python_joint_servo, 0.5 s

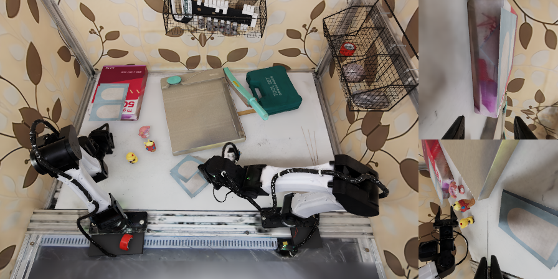R joints 70 72 31 1 17 107, 160 2 122, 53 60 -60, -44 -41 -80, 1. L joints 23 109 17 71 24 -81, 365 390 64, 95 -2 -31, 31 -1 95, 44. Camera -185 -30 919, 50 0 -87, -3 -100 -2
right.servo_j([1.222, 1.255, 0.547, 0.016, 0.303, 1.862])
right.gripper.move(0.001)
left.servo_j([0.409, 1.902, 0.293, 1.233, 0.415, -1.406])
left.gripper.move(0.044)

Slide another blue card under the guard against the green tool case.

right.servo_j([1.232, 1.285, 0.500, 0.115, 0.323, 1.866])
right.gripper.move(0.000)
left.servo_j([0.440, 1.997, 0.340, 1.369, 0.443, -1.442])
left.gripper.move(0.046)
